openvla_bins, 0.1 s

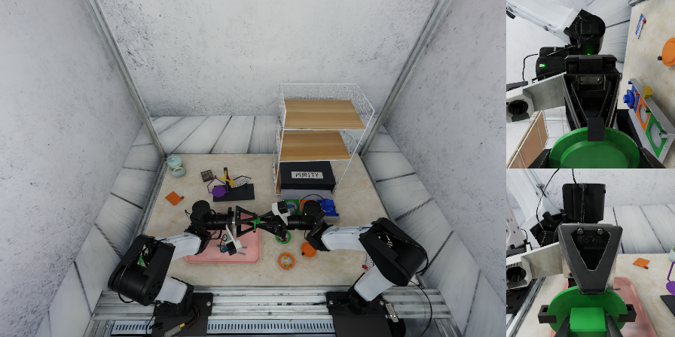R 24 192 757, -100 1 1, 0 -73 68, 24. L 1 191 759, 100 -1 1, 0 68 73, 61. Camera 890, 0 -66 -75

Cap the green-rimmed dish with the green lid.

128 128 128 128 128 128 45 128 128 128 128 128 128 231
